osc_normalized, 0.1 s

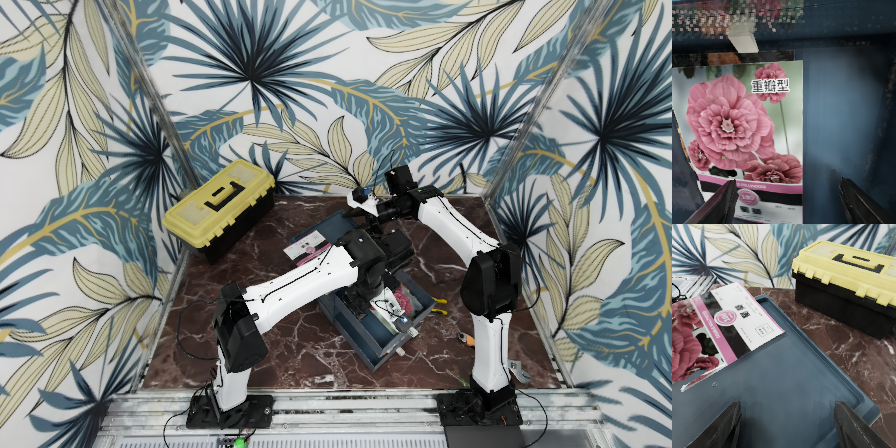R 413 15 237, -5 90 -44, 100 6 2, 69. L 203 -41 199, 5 -18 -98, -61 77 -18, 71. Camera -114 62 894, 63 -2 -78, -1 -100 1

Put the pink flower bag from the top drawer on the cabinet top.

[0.000, 0.000, 0.000, 0.000, 0.000, 0.000, -0.56, 0.011, -0.016, -0.023, 0.000, 0.000, 0.000, -0.61]
